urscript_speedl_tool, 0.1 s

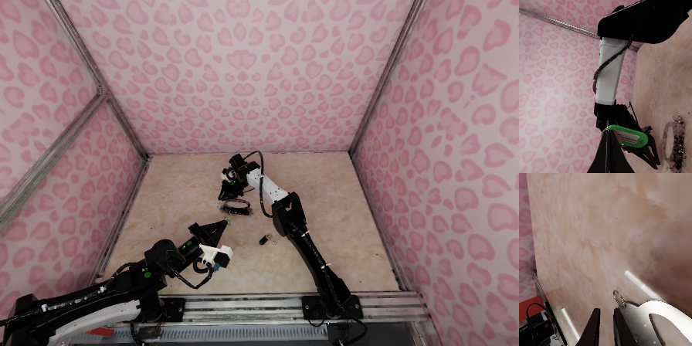R -182 837 543, -70 70 -15, 65 71 28, 12. L -120 621 308, 71 1 71, 21 95 -22, 1. Camera 885, -1 77 64, 100 1 0

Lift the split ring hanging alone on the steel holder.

speedl(in_tool([0.000, 0.000, 0.000, 0.00, -0.02, 0.03]), a=5) # right
rq_move(220) # right
speedl(in_tool([0.000, 0.000, 0.000, 0.00, 0.00, 0.00]), a=5) # left
rq_move(255) # left
